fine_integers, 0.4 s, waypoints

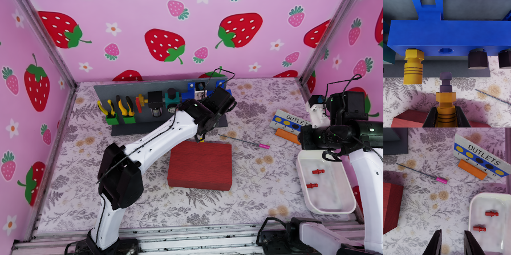R 254 -327 263, 50 0 -87, 0 -100 0, 27. L 403 -20 188, 64 3 -77, 5 -100 0, 18. Camera -90 42 874, 55 -4 -84, -5 -100 1
25438,-32702,26251,30333,-55,8083,2690,40278,-1956,18824,-29329,-706,-10693,1805

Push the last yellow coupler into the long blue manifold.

25432,-32699,26248,30323,-59,8096,2707,41485,-1883,19488,-29231,-714,-10944,0
